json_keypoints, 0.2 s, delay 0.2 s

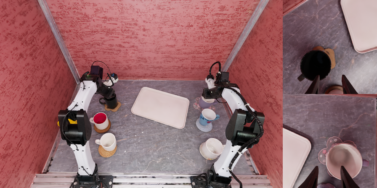R 490 -373 139, 52 2 -85, 7 -100 2, 40. L 466 249 169, 39 -29 -87, -58 -81 2, 39. Camera -119 62 883, 63 0 -77, 0 -100 1
{"right": {"points": [427.0, -375.5, 241.4, 487.7, -343.3, 138.7, 492.0, -402.7, 139.8]}, "left": {"points": [419.9, 283.9, 273.7, 448.9, 224.5, 169.2, 483.5, 272.8, 168.3]}}

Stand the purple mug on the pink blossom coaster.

{"right": {"points": [416.8, -377.0, 260.0, 471.6, -342.6, 154.5, 475.4, -402.9, 154.1]}, "left": {"points": [419.7, 283.7, 273.7, 448.7, 224.1, 169.2, 483.7, 273.1, 168.3]}}
